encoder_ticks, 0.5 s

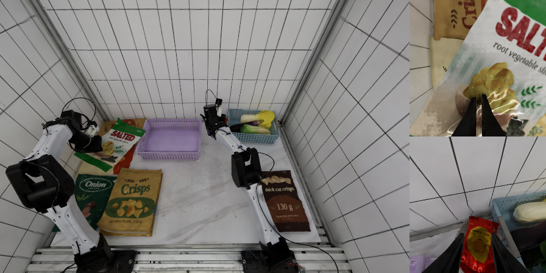R joints 20 154 138 -15 32 19, 681 -140 123, 87 -23 -43, -27 -96 -4, 48. L joints 21 118 105 -63 6 13, 434 456 131, 29 0 -96, 12 -99 4, 5. Camera -54 -65 801, 65 0 -76, 0 -100 0
2278,3796,3621,1877,2407,2267,48,2288,3390,3248,1336,2111,2197,5

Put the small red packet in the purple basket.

2279,3836,3650,1856,2415,2285,48,2203,3221,3074,1376,2068,2071,3
